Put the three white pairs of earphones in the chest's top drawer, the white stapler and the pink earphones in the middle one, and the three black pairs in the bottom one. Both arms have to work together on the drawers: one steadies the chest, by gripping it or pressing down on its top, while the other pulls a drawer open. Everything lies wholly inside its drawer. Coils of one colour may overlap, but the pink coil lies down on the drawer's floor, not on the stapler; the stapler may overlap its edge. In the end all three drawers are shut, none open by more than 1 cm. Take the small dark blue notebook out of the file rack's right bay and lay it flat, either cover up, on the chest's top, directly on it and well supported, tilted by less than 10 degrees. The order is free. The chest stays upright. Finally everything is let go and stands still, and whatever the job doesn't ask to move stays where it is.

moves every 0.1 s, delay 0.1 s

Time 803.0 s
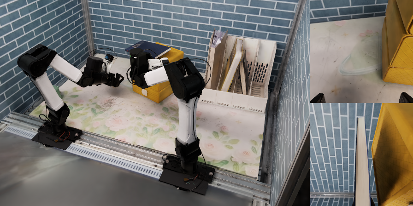C537 R491665557527503596506600495008 L445704576548540578585500447082

R497514501503504505493 L480493506494503504506
R499512499503503504493 L477494506493504505506
R501513498502502503493 L472491510493502505500
R501515498 L479492506494503503500
R501517497 L485495501494504503500
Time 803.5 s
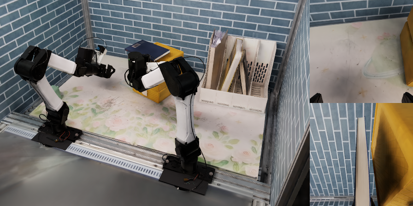C537 R490668559529500596501600500008 L433698585544543578587501450088

R501519496 L488499498493504503500
R501519496498501499493 L487497499494503502500
R501519496497501499493 L489496499495502502500
R501518496497501498493 L492498498496503501500
R501517496497501498493 L495499497496503501500
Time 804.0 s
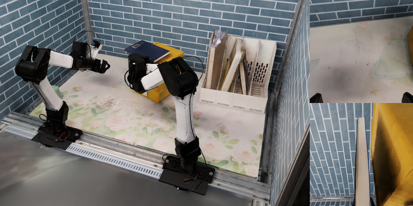C537 R490669559529499596499600501008 L427695588544547577587501450088

R501517496497501498493 L495500497496502501500
R501518496497501498493 L496500497496502501500
R501518496497501498493 L495500497496502501500
R501517496497501498493 L497502496496502501500
R501518496496501498493 L499504495496501501500
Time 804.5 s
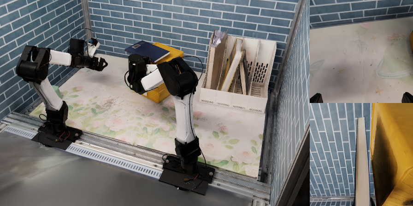C537 R490670559529498596499600502008 L424693590544548576586501450088

R501518496496501498493 L502505494496502501500
R501518496496501498493 L502506494496501501500
R501518496496501497493 L502505494496501500500
R501518496496501497493 L502504494496501500500
R501518496496501497493 L502503495497501500500
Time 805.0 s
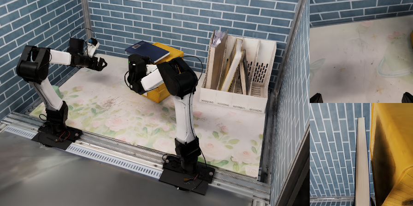C537 R490671559529499596499600502008 L424693590544549575586501449088

R501514497497501498493 L502501496
R500508498 L502500497
R500502499 L501498498
L501497500
L501497500
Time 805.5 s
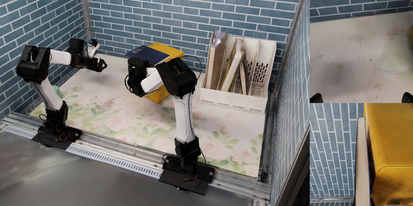C537 R490675558530501595501600499008 L424695589544552574586500449088

L501497500
L500497500
L500497500
L501498500
hold
hold
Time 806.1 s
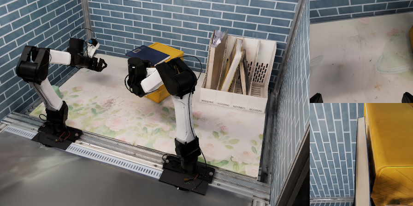C537 R490675558530501595501600499008 L424694589544551574586500449088

R500500500500500500517
R500500500500500500517
R500500500500500500514
R500502500
R497504496
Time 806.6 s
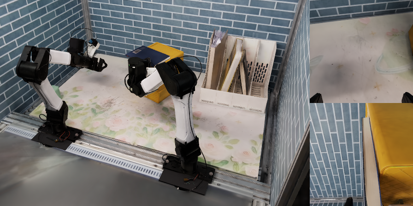C537 R490674558530500595499600501023 L424694589544551574586500449088

R493504492
R491504489
R491504487
R497503491
R501501495
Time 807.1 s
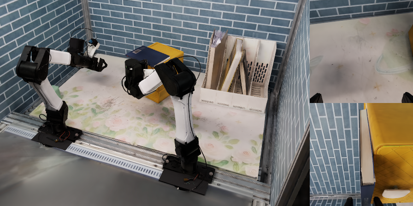C537 R486675555529500596500600500023 L424694589544551574586500449088

R504500498499501499477
R504500498499501499477
R503500498499501499491
R503500498
R504499500
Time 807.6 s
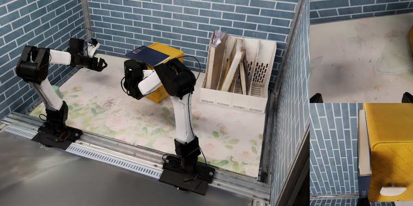C537 R486675554530500595500600500000 L424694589544551574586500449088

R504499501
R506498504
R508498507
R509498510
R512498513
R510498514
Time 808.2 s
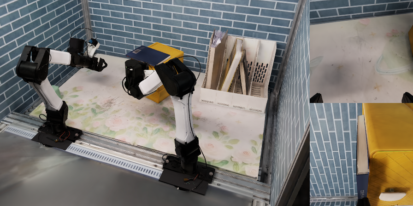C537 R489676555531501595500600499000 L424694589544551574586500449088

R508497514
R504497512
R501497510
R499497508
R498497507
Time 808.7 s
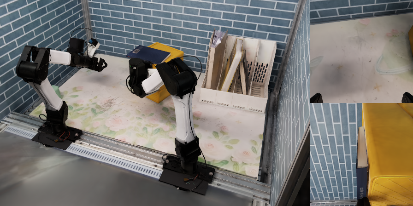C537 R492676558532501595501600499000 L424694589544551574586500449088

R498497507
R498497507
R498497506500498500526
R498500504500499500526
R498503502499499499518
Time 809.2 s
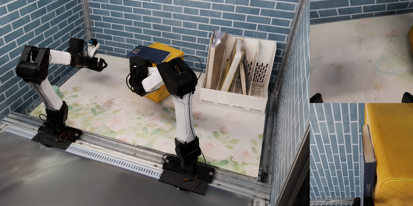C537 R492673559531500595499600500016 L424694589544551574586500449088

R500509500498500498500
R498508497
R495508495
R490507487
R487506480
R482502468498500498511
R484494460499502499511
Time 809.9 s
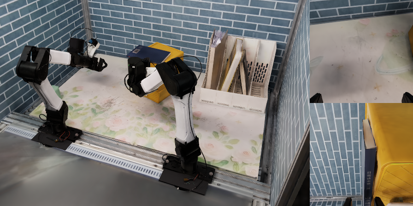C537 R488675557528501596500600499028 L424694589544551574586500449088

R492482457501503500536
R500473458502504502530
R505473463502505502516
R507482473501505501500
R506488478501505500525
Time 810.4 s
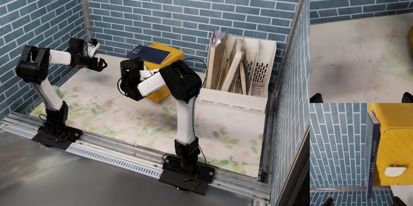C537 R482670544527501596501600499065 L424694589544551574586500449088

R506492480500504500525
R506490480501503500513
R506487480501503501500
R506487482501503501500
R506489483501503500500
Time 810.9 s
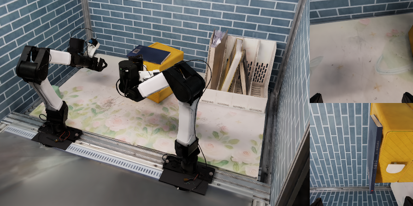C537 R482668539528501596501600498089 L424694589544551574586500449088

R505490484
R506490484
R506490486
R506492488
R506493491
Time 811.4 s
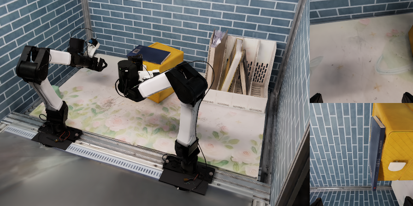C537 R482666536528501596501600499089 L424694589544551574586500449088

R505495492
R505495492
R505495492
R504495493
R503496496
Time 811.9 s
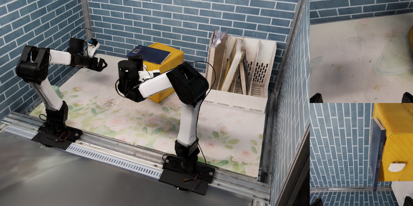C537 R483665535529501596501600499089 L424694589544551574586500449088

R502498498
hold
hold
hold
hold
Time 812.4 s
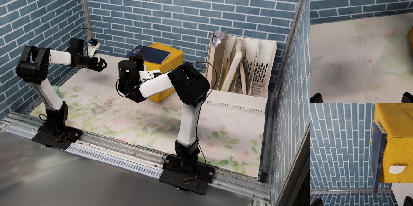C537 R484665534531500595502600499089 L424694589544551574586500449088

hold
hold
hold
hold
hold
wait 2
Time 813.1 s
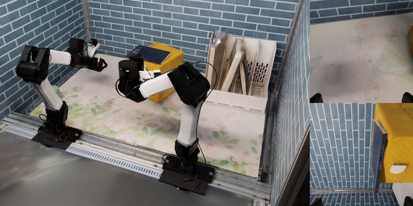C537 R484664534531500595501600499089 L424694589544551574586500449088

hold
hold
hold
hold
hold
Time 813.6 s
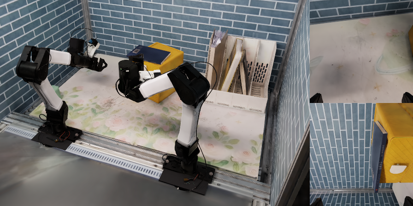C537 R484664534531500595501600499089 L424694589544551574586500449088

done
